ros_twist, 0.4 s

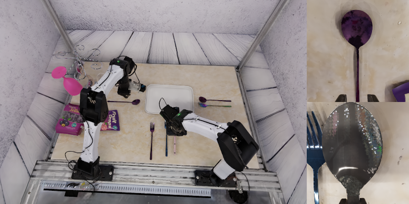R 227 -105 43, 17 -1 -98, 1 -100 1, 11. L 426 182 90, -2 1 -100, -100 0 2, 19. Camera -114 -2 927, 51 2 -86, 5 -100 0

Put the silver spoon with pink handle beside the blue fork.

right_twist: {linear: {x: -0.002, y: 0.001, z: -0.036}, angular: {x: 0.00, y: 0.00, z: 0.01}}
right_gripper: {position: 0.000}
left_twist: {linear: {x: 0.000, y: 0.000, z: 0.000}, angular: {x: 0.00, y: 0.00, z: 0.00}}
left_gripper: {position: 0.019}
